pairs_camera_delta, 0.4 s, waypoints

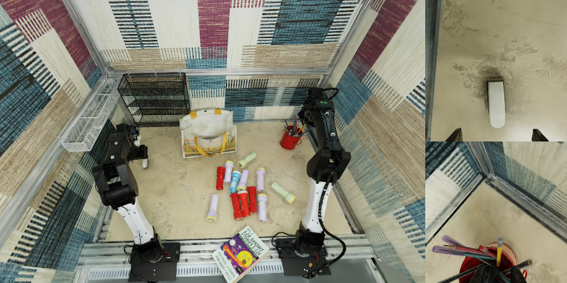R 505 -113 942, 39 11 91, 65 68 -35, 24. L -382 81 948, -2 36 93, 99 -11 6, 62. Camera 880, -2 -63 -78

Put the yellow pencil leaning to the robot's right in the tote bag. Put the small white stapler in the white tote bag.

R: position x=+10 y=+22 z=+53 rotation rx=+0.1 ry=-0.1 rz=-0.1 grip=-1 | L: position x=+1 y=+32 z=+48 rotation rx=-0.1 ry=-0.9 rz=-1.3 grip=-1
